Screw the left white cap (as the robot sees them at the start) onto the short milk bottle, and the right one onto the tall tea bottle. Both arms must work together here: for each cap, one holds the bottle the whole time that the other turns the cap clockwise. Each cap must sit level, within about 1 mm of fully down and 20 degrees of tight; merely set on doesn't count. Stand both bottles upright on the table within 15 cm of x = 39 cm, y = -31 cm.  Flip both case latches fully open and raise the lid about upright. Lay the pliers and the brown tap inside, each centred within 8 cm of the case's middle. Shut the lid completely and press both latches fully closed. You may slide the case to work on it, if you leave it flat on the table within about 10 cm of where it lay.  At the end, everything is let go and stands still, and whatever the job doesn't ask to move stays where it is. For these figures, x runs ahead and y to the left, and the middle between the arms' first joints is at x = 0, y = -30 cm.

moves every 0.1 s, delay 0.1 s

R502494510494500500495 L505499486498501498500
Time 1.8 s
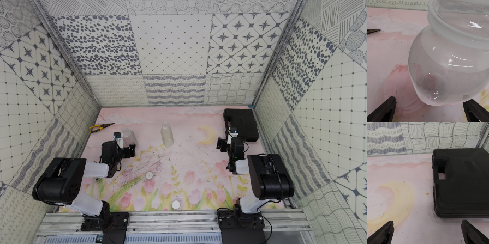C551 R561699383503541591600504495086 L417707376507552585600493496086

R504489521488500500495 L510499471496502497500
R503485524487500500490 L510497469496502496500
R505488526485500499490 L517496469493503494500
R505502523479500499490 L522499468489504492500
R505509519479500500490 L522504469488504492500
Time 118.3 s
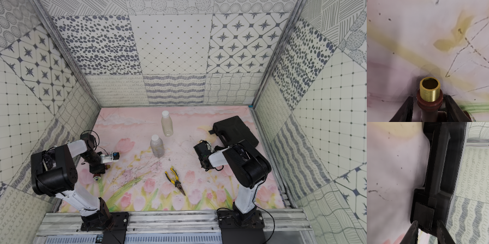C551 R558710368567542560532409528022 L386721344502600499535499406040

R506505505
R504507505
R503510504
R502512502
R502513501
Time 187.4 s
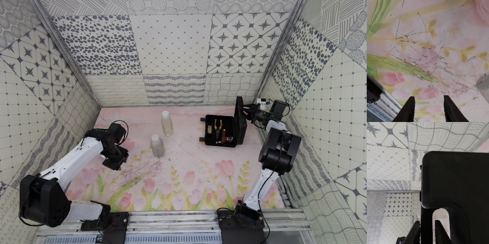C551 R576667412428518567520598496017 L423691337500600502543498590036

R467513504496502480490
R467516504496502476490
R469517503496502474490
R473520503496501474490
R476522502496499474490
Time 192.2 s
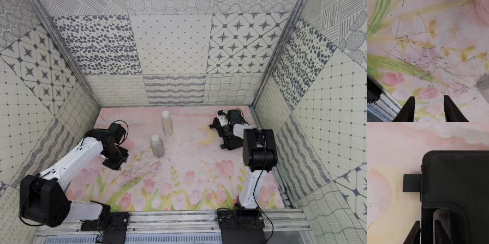C551 R555711405482580557595499530016 L423691337500600502543498590036

hold
R500499500500499500522
R500498500500499500522
R497495499500499501517
R492492498500497503500
R488486497499497504500
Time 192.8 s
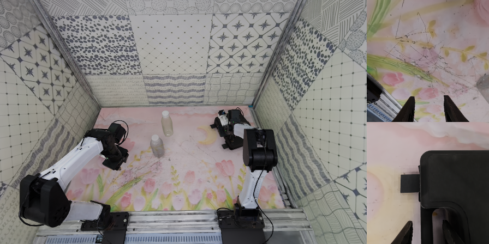C551 R557710405487581558596495528036 L423691337500600502543498590036

R488479497499497504500
R485472498500497502500
R482467498501496501500
R478468499501496498500
R476472499500496495500
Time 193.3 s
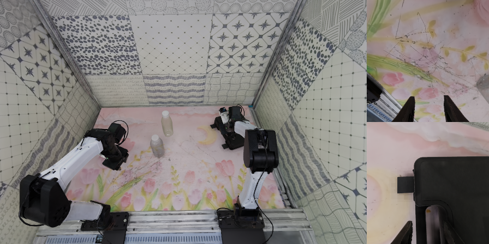C551 R560705406493581558596490526037 L423691337500600502543498590036

R472480499499496491500
R469488498498495488500
R469494497497495485500
R471498498497496483500
R472504499496497482500
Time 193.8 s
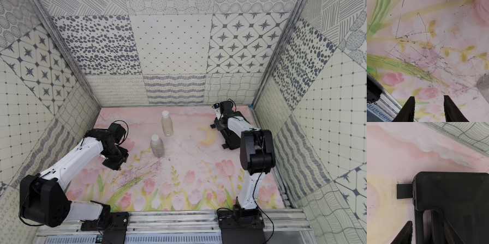C551 R556697409512579560592468524037 L423691337500600502543498590036

R472511500495497481500
R472518499494497480500
R473519498494497480500
R473517498495497480500
R473515499496498479500
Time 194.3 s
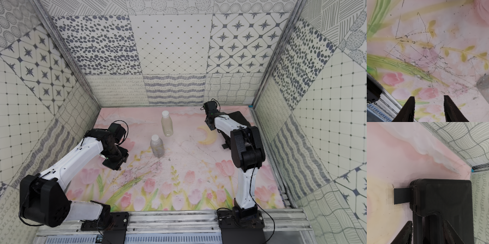C551 R550696411537572560577441524037 L423691337500600502543498590036

R472516500496498479500
R472518500496497479500
R472521500496497479500
R473522500496497478500
R474523502496497480500
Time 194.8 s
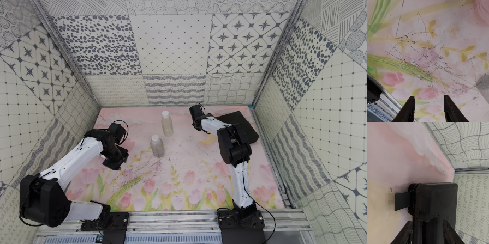C551 R544699413558556559554419523037 L423691337500600502543498590036

R475524502497497482500
R479525502497497486500
R482525502497496490500
R483524501497496494500
R484522501497495498500
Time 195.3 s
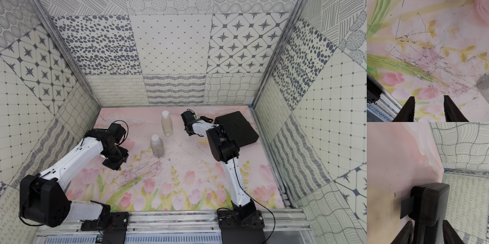C551 R541705415571540558532408524037 L423691337500600502543498590036

R483522501497495501500
R483523500497495503500
R484526499497495504500
R484528499496494504500
R484527498496494504500
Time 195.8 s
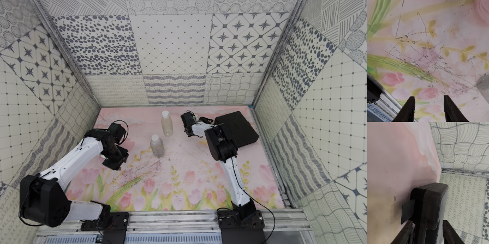C551 R542706416573535558528406522037 L423691337500600502543498590036

R485526497495494504500
R486526495494495504500
R486527494494495504500
R486527494493495504500
R486526494493495504500
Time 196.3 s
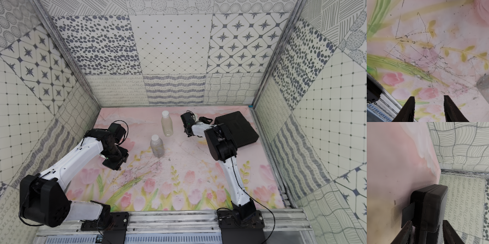C551 R541707417573534559528406520037 L423691337500600502543498590036

R486523494494495504500
R488518495495495505500
R492512497497497504500
R496506500498498503500
hold
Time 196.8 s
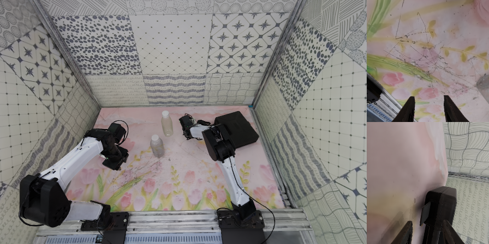C551 R538713415570539560529408527037 L423691337500600502543498590036

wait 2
R501498501
R502498501
R502498501
R501498501
R501498500
R501498500
R501498500
R501498500501500500509
R501498500501500500509
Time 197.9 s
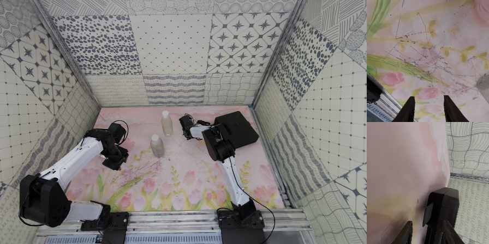C551 R537713415569541560530409528039 L423691337500600502543498590036

R500498500501500500505
hold
hold
hold
R511498502
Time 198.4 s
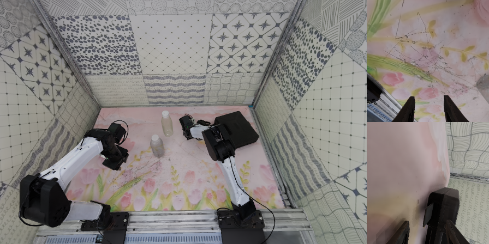C551 R537714415568541560530409527045 L423691337500600502543498590036

R521498505501498500500
R524496507
R524494509
R515492510
R506489508500497502500
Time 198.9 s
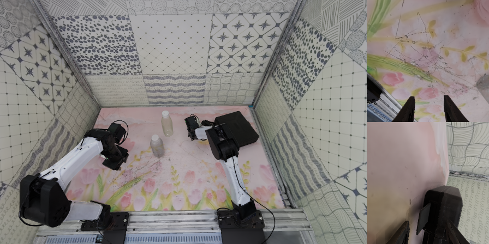C551 R546714416570539560528408527045 L423691337500600502543498590036

R501486506500497502500
R500483505500497502500
R501480505501498503500
R502477505502498503500
R503477505502498503500
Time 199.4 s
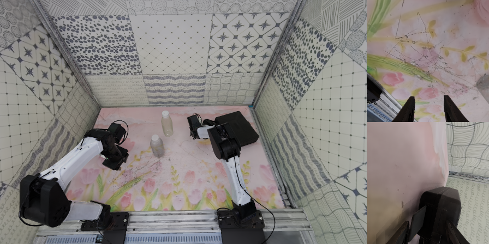C551 R547713417569540561528408529045 L423691337500600502543498590036

R504477505502499502500
R504475505503500502500
R505474505503500502500
R504474505504500502500
R504476505504500502500
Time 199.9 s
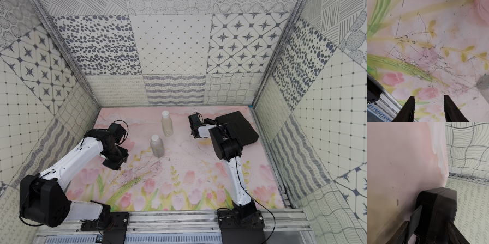C551 R548712417567542561528409531045 L423691337500600502543498590036

R504477505504501502500
R503478505505501502500
R503478505505501502500
R503478505505501502500
R503479505505501501500
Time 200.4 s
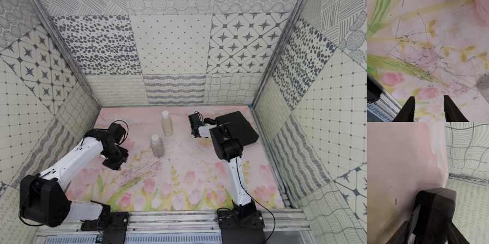C551 R548711418567542561528409532045 L423691337500600502543498590036

R502483504504501501500
R500488503504501500500
R499492503503501500500
R499496502
R499498502
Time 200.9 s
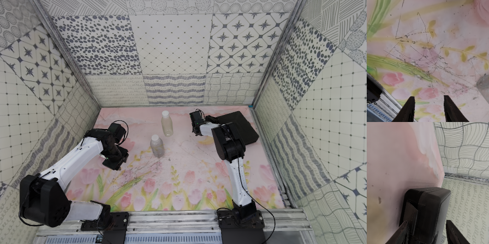C551 R549707418566542562530409529046 L423691337500600502543498590036

R499499502
R499499501
hold
R499502500
R499503500
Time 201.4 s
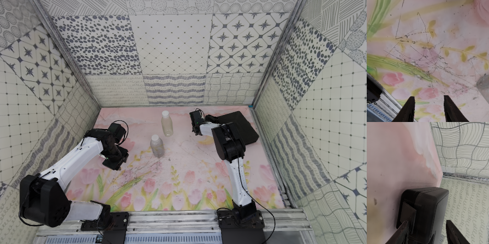C551 R549705419567540562530409528046 L423691337500600502543498590036

R499503500
R500504500
R500504499
R500504499
R504503501
R510502503
R514501505
R518502506
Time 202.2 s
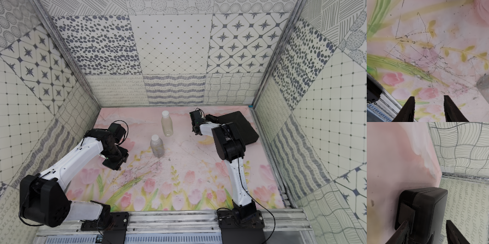C551 R550705419567540562530408526046 L423691337500600502543498590036

R515503504
R509505502497498500500
R497505496496498499500
R490505493496498500500
R485504491496498500500
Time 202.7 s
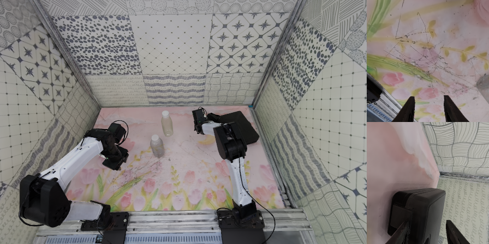C551 R552704421568539563530408524046 L423691337500600502543498590036

R488504491496499500500
R486502492496498500500
R487500492496499500500
R489499492496499500500
R489499492496499500500
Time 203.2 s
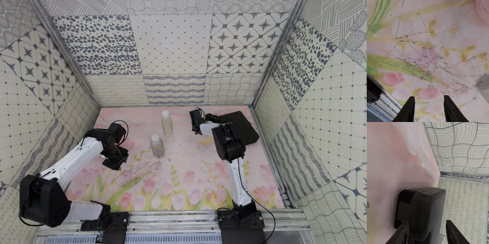C551 R549703420568539562530408524046 L423691337500600502543498590036

R489499492496499500500
R489499492496498500500
R490498492497498500500
R492499493496498499500
R495499494497499499500
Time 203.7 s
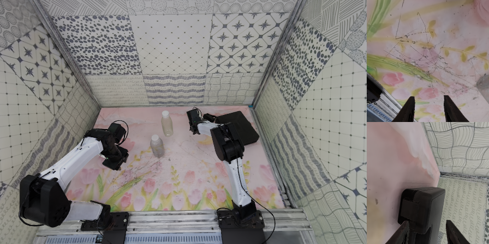C551 R546702419568539562530408525046 L423691337500600502543498590036

R496499495497499500500
R497500495497499500500
R497500496497498500500
R497500496497498500500
R497500496497498500500
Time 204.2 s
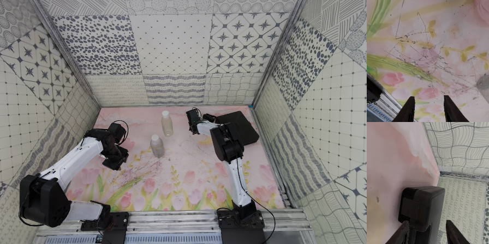C551 R546702418568539562530408525046 L423691337500600502543498590036

R497501497497498500500
R498504498
R499505498
R499505499
R499505499
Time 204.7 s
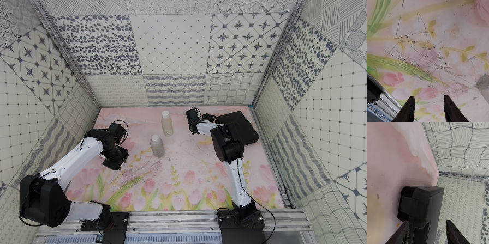C551 R545701417568539562529408526046 L423691337500600502543498590036

R500504499
R500504499
R500503499
hold
hold
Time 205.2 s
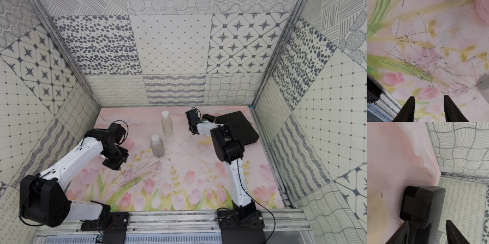C551 R545702417567540562529409528046 L423691337500600502543498590036

hold
R499500486
R499500471500501500500
R498499463
R498495461503503501500
R501495460504504501500
R504496461504505500500
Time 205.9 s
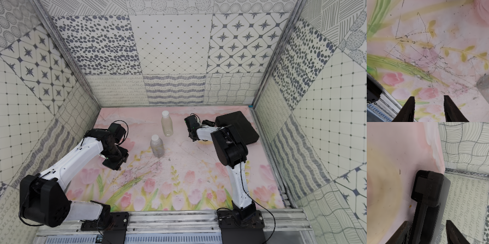C551 R543703405566543562529410532046 L423691337500600502543498590036

R508499460503505500500
R511501459504505499500
R512501464503505499500
R514503467504505499500
R515504472505504499500
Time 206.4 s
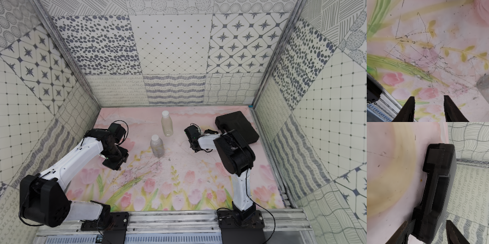C551 R546705389567544560530410532046 L423691337500600502543498590036

R514504477505504498500
R513504484505503499500
R511503491506503499500
R512503492506503499500
R511502494505503499500
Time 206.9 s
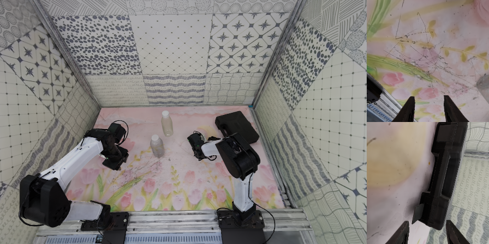C551 R550709379567544560531410531046 L423691337500600502543498590036

R509499498505503499500
R507499501504503499500
R507500503504503498500
R508504502503502498500
R509507501502502497500
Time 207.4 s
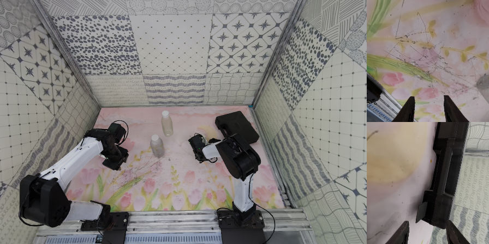C551 R551710378566543561532410528046 L423691337500600502543498590036

R510509501501503497500
R508508501501503497500
R507508500500502497500
R507508499499502496500
R507508498498502496500
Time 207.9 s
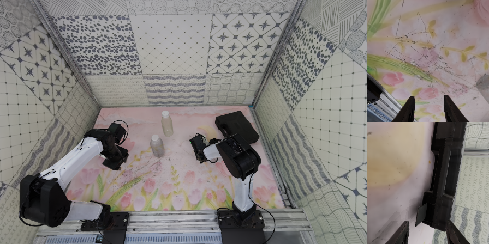C551 R552710379566542562533409526046 L423691337500600502543498590036

R507508499498502496500
R507508499498503496500
R506506499499502496500
R504502499500502497500
R502498501
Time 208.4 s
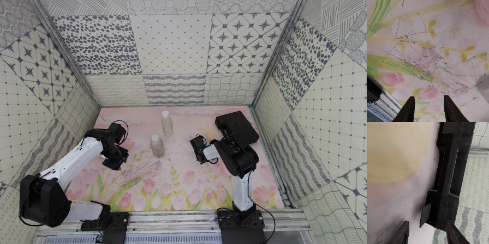C551 R553713378568541561531409528046 L423691337500600502543498590036

R501498501
hold
hold
hold
hold
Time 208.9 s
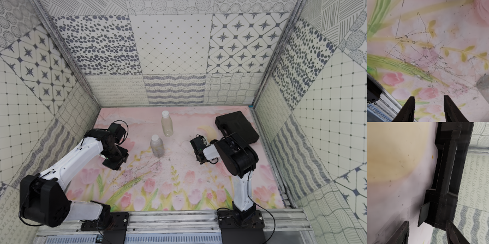C551 R554712378569540560529408527046 L423691337500600502543498590036

hold
hold
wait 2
R506501502
R512501504
R516501506
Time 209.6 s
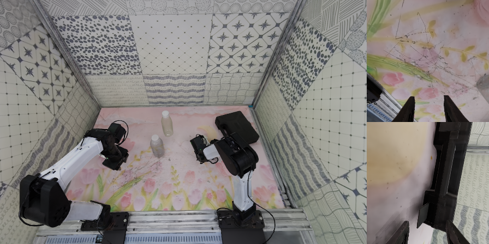C551 R554712379570539560530408525046 L423691337500600502543498590036

R517502505
R511500503498497501500
R507495503498497501500
R504491503499497501500
R503487503500497501500
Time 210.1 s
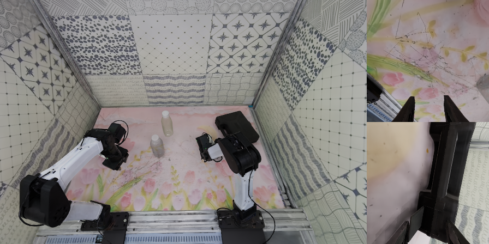C551 R561713381571540558530408526046 L423691337500600502543498590036

R503483503501497502500
R504481503502498502500
R505481503502498502500
R505482503
R504483502
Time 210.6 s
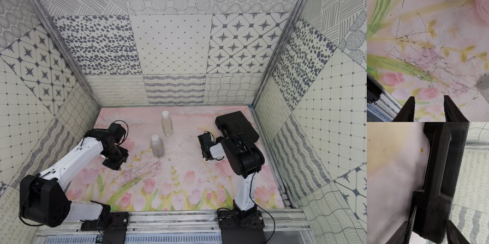C551 R562710381570541558530409527046 L423691337500600502543498590036

R503483502
R502483501
R502484501503499500500
R502484501503500500500
R502484501504500500500
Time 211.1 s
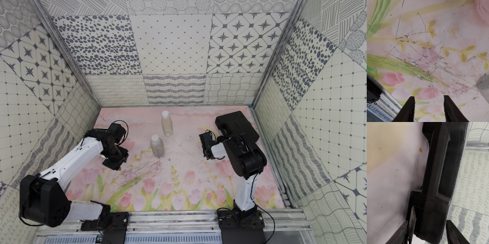C551 R563709382569543558531410529046 L423691337500600502543498590036

R502484501504500500500
R502484501504500500500
R502486501504500499500
R502490501503500499500
R501497500
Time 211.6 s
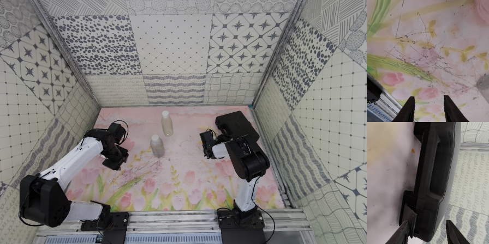C551 R563706382569541560531409527046 L423691337500600502543498590036

R501502499
R500504499
R500504499
R500504499
R500504499
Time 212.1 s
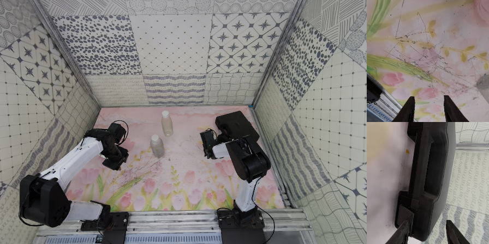C551 R563704382569540561531408525046 L423691337500600502543498590036

R500504499
R500503499
R500503499
R500503499
R505502500
R510501502
R515500504
R516500505
R510501505
R504501505
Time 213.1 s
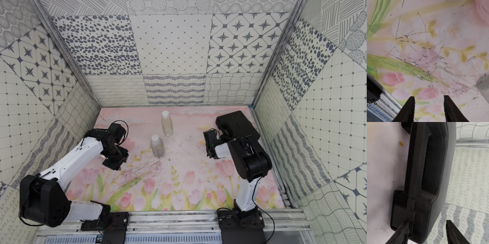C551 R568705383571539559530408526046 L423691337500600502543498590036

R491499501
R482498499500498502500
R478497497
R480497498
R483493500502499503500
